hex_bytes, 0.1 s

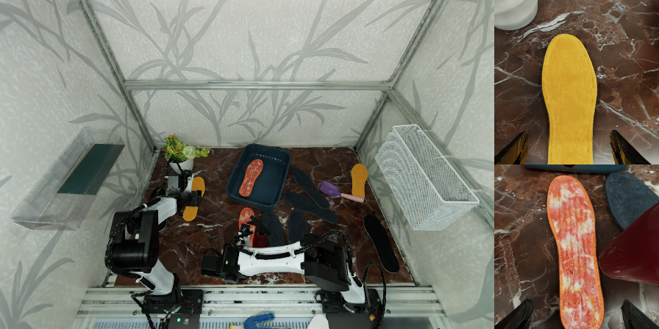R -14 831 274, 12 79 60, 98 1 -21, 83. L -250 833 511, 5 80 60, 100 0 -9, 74. Camera 889, 0 77 64, 100 0 0

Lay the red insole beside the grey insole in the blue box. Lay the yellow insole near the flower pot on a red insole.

7FD8098038008008001D2800800800800800800371
